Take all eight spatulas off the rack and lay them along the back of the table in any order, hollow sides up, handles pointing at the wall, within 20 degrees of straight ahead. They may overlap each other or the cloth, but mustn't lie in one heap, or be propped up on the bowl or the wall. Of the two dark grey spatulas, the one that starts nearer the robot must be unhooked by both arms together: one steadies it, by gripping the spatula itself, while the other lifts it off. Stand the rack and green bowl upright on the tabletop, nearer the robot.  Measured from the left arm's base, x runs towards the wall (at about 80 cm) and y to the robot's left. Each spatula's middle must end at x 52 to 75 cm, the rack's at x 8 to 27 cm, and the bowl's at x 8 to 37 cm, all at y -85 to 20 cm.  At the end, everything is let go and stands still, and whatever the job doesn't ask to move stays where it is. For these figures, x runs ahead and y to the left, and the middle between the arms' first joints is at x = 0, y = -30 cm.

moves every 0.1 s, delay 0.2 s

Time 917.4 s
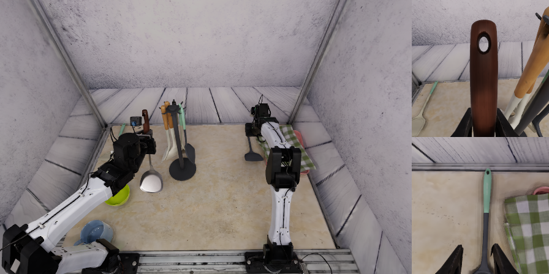C549 R564700437490580559599507508030 L445647390505525597600500495023

R468487492511484510500 L481526527481503500490
R467487492511483511500 L480526526481502500490
R466487491511483511500 L479526526481502500490
R465486490511483511500 L479526526481502500490
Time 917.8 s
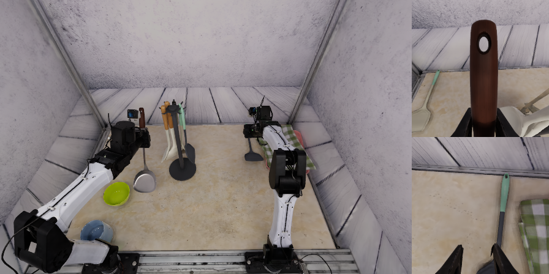C549 R557695433476574563597514520030 L437654399503541591600499497023

R465486489511483511500 L478527525481502500490
R464485489512483511500 L477528524481502501490
R464486488512483511500 L476529523482503501490
R465486488512483511500 L476529523482503501490
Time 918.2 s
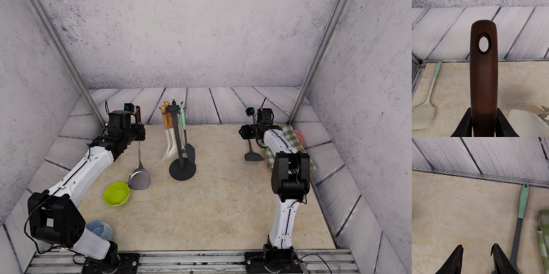C549 R550690430462565566592520534030 L428661409501555584600498500023

R465485487512483511500 L475529522482503501490
R466485487512483510500 L475529522482503501490
R466484486511482510500 L475530520483503501490
R466484485511482510500 L474530519484503501490
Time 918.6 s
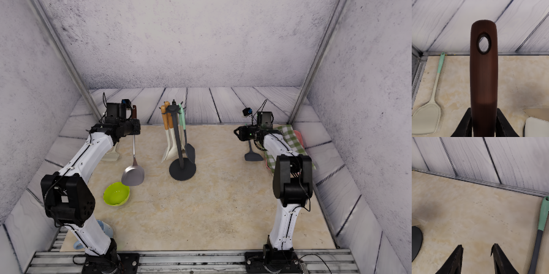C549 R542685426448554566585524547030 L419668419500566576600498501023

R466485484511482511500 L474531518484503501490
R467487482511483511500 L472531518485503500490
R467486482511483511500 L471531517486503500490
R467485482511483511500 L471532515487503500490
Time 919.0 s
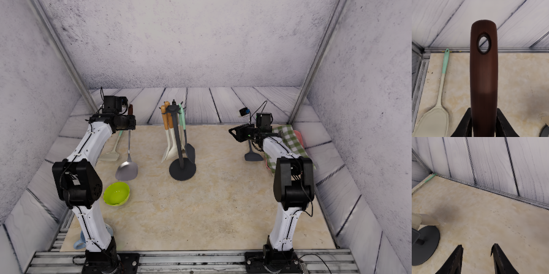C549 R534680423435542563576526560030 L410674429498573569600500503023

R466483482511482512500 L473535514487503500490
R466482480511482512500 L476537514488503499490
R469485481510483511500 L481536510488503499490
R467483478511482512500 L486543506489503498490
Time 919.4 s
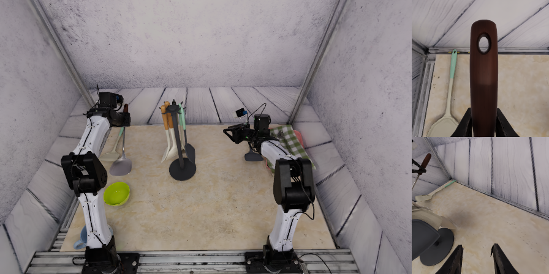C549 R526674419424529557564525572030 L400681438497576564600501504023

R465480476512480513500 L490548504490503498490
R472486479510484510500 L495539499491503498490
R470485478510483511500 L498541501493503498490
R469485477511482512500 L499541504496503499490
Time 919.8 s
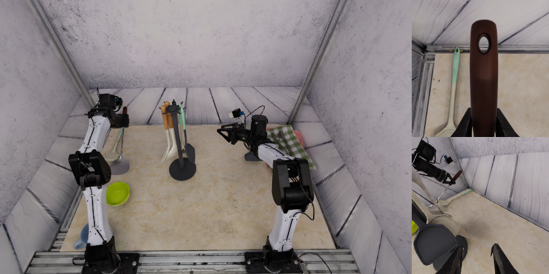C549 R518668414414515548550522584030 L396691441497580559600501504023

R464484474512479513500 L500545506497503499490
R461487473512477513500 L500553507496503499490
R472501480506483509500 L500541505497503499490
R476506483504485508500 L500540504497502499490
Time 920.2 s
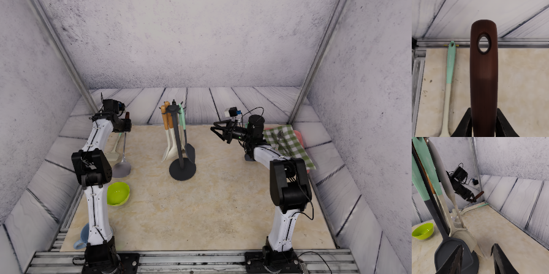C549 R508657408406498534533513593030 L395701443498581559600501503023

R479504485504486508500 L501539502496502498490
R478504485505486508500 L501543502496502498490
R482508489503489505500 L501541501495502498490
R485506491503491504500 L501543501495502498490
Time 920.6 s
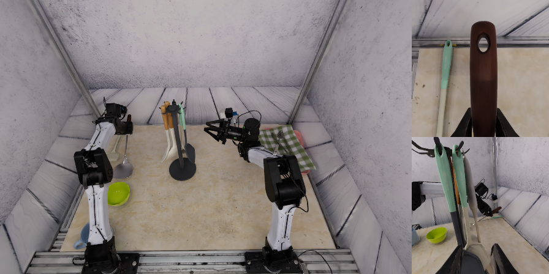C549 R502654403403488520519508598030 L395706445497580560600501503023

R488504492502492504500 L502544499494502498490
R487507494502492504500 L501543498494502498490
R487512495499493503500 L501543497494502498490
R488515496498493502500 L501543497493502498490
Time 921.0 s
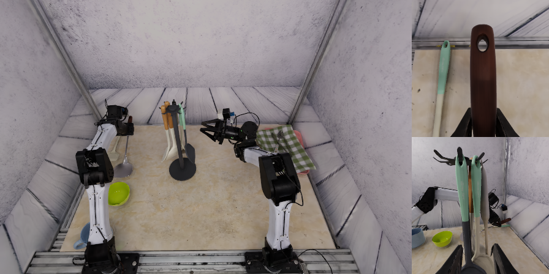C549 R498650400402482512512502599030 L395709447497579561600501503023

R489515497498494502500 L501543496493502498490
R489515498498494502500 L501543496493502498490
R489516498498495501500 L501542495493502498490
R491518500496496500500 L502538493493502498490
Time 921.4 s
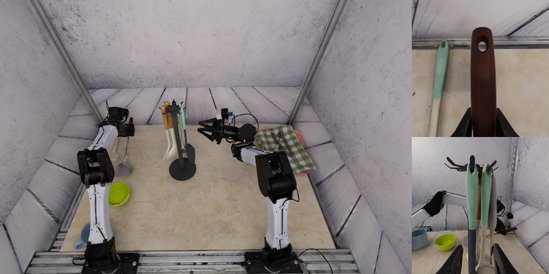C549 R496648398403478506507498600030 L395713448497579562600502503023

R493520502495497499500 L502534492492502498490
R495521504495498499500 L502533492492502498490
R495523505494498499500 L501532492492502498490
R495524505494498499500 L501531491492501498490
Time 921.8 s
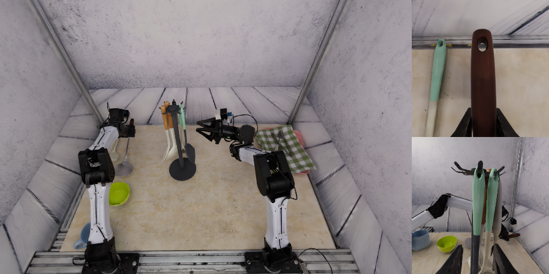C549 R495647396403477504505496600030 L395714449497578562600502503023

R495524506494498498500 L501530491492501498490
R495521505494499498500 L502526491493502498490
R497512502496499499500 L502519492494502498490
R499504500 L502510494496501499490
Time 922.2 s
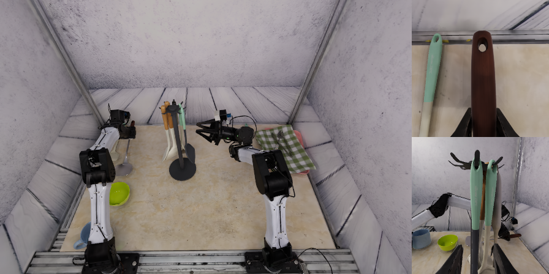C549 R494652397403478503503500600030 L395719448498581559600501502023

R500502500 L501502497
R500502501 L499497500
R500503501 L499494502
R500502501 L499493502
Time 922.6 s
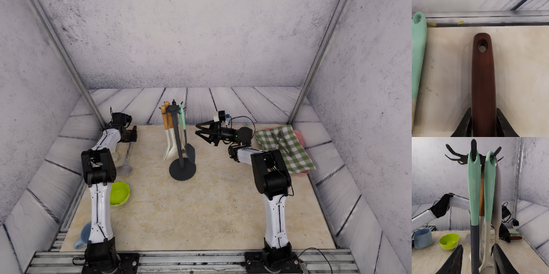C549 R494652397403478503503501600030 L396724446500583555600500501023

L499493503
L499493503
L499493503
L499494502
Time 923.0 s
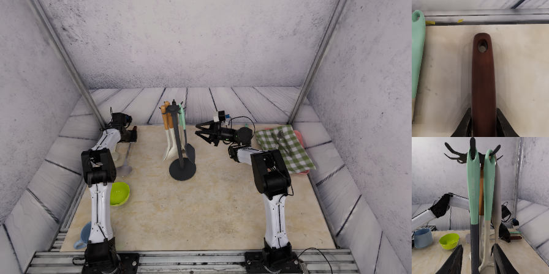C549 R494652397403478503503501600030 L396724446500583555600500501023

L499495501
L499496501
L499496501
R491506500501500499500 L499496501501500500519
R483510500502500499500 L499496501501500500519
R477513500503500498500 L499496501501500500517
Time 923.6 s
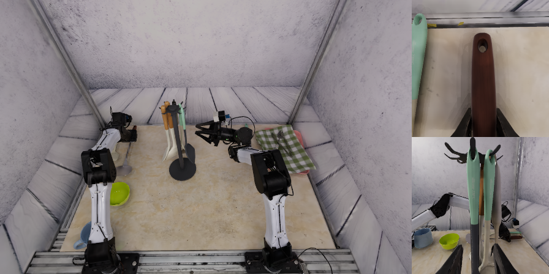C549 R493653397402478503503502600030 L396723446500583556600500501024

R482510501503501499500 L499498500
R486502504503503500500 L499498500
R489496506503504501500
R489493507503504501500
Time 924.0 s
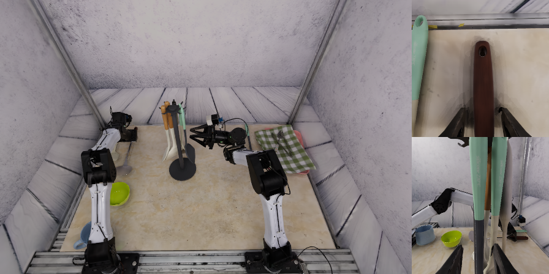C549 R487657396402481500500501600031 L396723447500583556600500501040

R489492506503503501500
R490492506503503502500
R491493506503503502500
R491493506503503502500 L501498500
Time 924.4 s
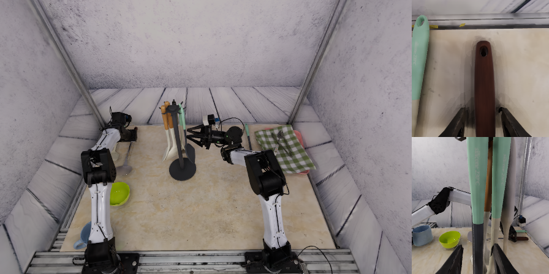C549 R483657396402481500500501600031 L395723447500583556600500501040

R491494505502503501500
R494494505502503501500
R497494505502503501500
R500492505503503502500
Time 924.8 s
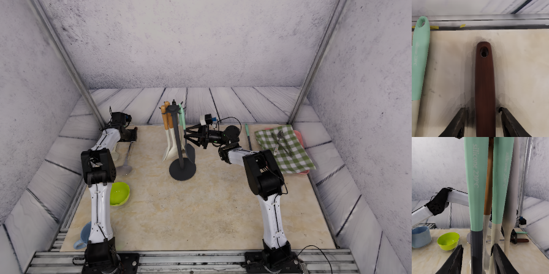C549 R481657396402481500500501600031 L395722447500583556600500501040

R500492505503503502500
R500492504503503502500 L501498500
R500492504503503502500 L501497500
R500493503503502501500 L501497500
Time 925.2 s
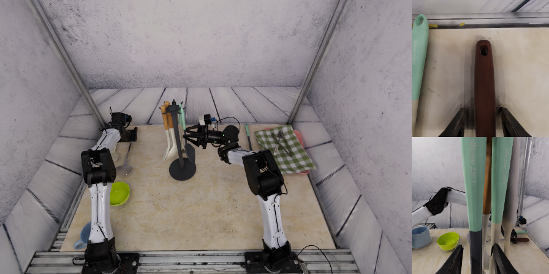C549 R481657397402481501501501600031 L396723446500583556600500501040

R500495502 L500497500
R500497500 L500498501
hold
hold
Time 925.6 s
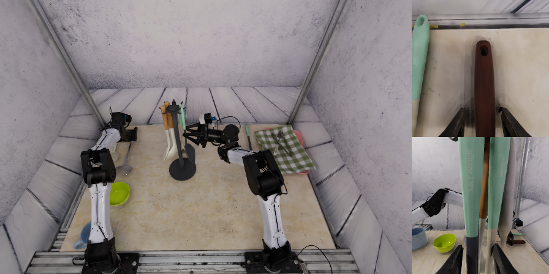C549 R481656398402480503503499600031 L396722446500583556600500501040

hold
R500499499500500500469
R500499499500500500469
R501499499500500500488
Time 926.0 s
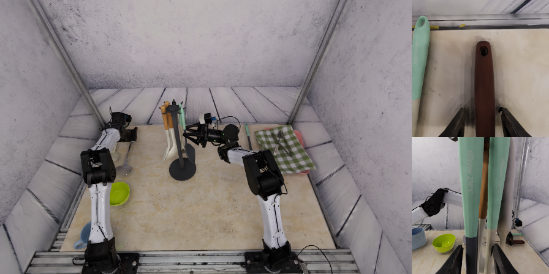C549 R480656398402480503503498600012 L396722446500583556600500501040

R501499499500500500490
R501499499500500500490
R501499499500500500490
hold
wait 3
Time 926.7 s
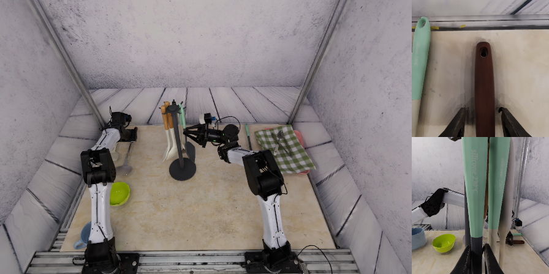C549 R480656398402480503503499600011 L396722447500582557600500501040

L501502499
L501502499
L500502499
L500502499
L500502499
L501502499
L501502499
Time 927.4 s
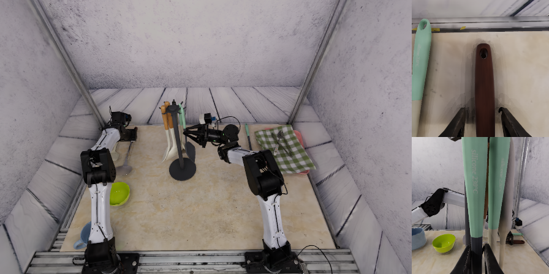C549 R481656398402480503503499600011 L396722447500582557600500501040

L500502499
L500502499
R500498498500504500490 L500502499
R500497496500509500490 L500502499
R499496495500516500490 L500502499
R498495496501521500490 L500502499
R497495498502525500490 L500502499
R496495500503526500490 L500502499
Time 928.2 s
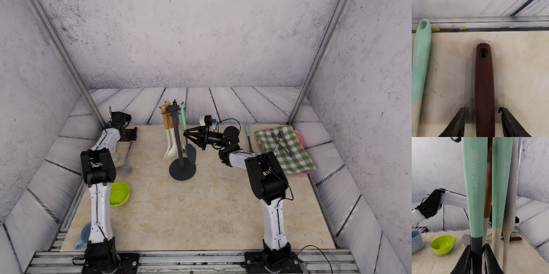C549 R481656395403481515515502599011 L396722447500582557600500501040

R496494501504527500490 L500502499
R497494502504528500490 L500502499
R497494502504528500490 L500502499
R498494502504528500490 L500502499
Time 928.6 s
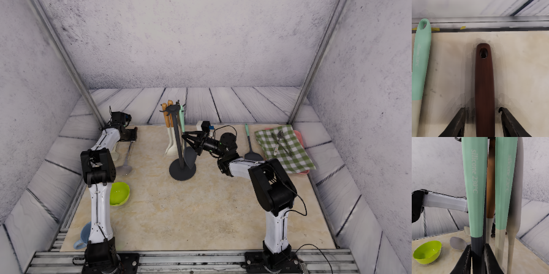C549 R480656393409482538538502592011 L396722447500582557600500501040

R498494502504528500490
R499494502504528501490
R499494503503529501490
R499494503503529500490
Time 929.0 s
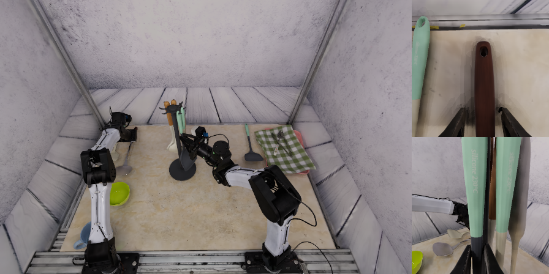C549 R478656391421482559560501580011 L396722446500583556600500501040

R501495501501528499490
R503494499499528498490
R503495497497528497490
R502495495495527497490
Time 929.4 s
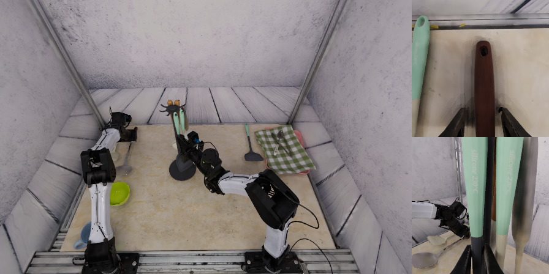C549 R476656390439484578579501562011 L396722446500583556600500501040

R500494495494527497490
R499494495494527497490
R497494496493526498490
R496494496493526499490
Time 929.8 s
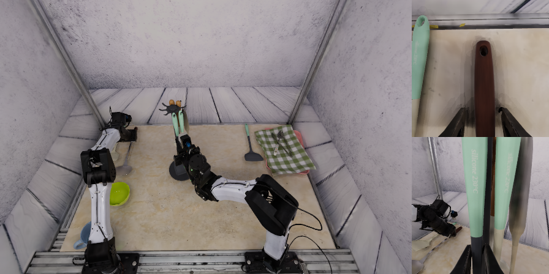C549 R475656387460491591592501540011 L396722446500583556600500501040

R494495497493526500490
R492501498492527501490
R490503499492527502490
R490503499492527502490
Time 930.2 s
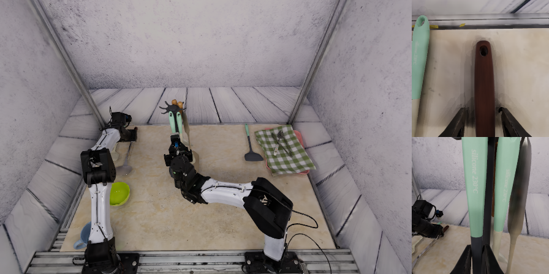C549 R473653384483498598598501517011 L396722446500583556600500501040

R491502497493524502490
R493501495494521503490
R496500492496514502490
R497499490499509502490
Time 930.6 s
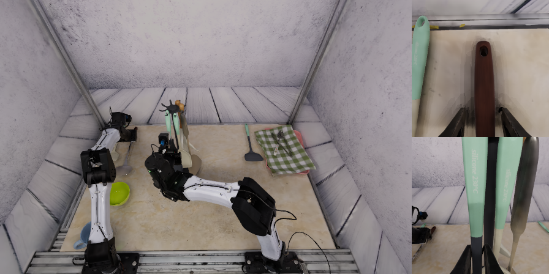C549 R469652383505506600600502495011 L396722446500583556600500501040

R497497487500505502490
R495495487501504502490
R493492487501503503490
R493491489502503503490
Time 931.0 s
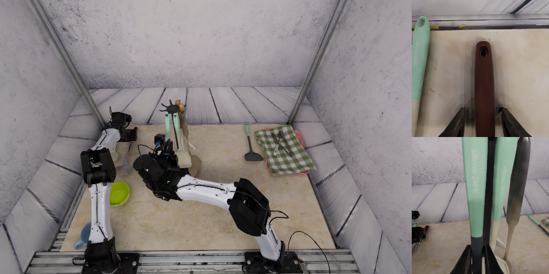C549 R468653379511508599599501489011 L396722446500583556600500501040

R494492490502502503490
R494493492502502503490
R494493492501502503490
R494491492501502503490
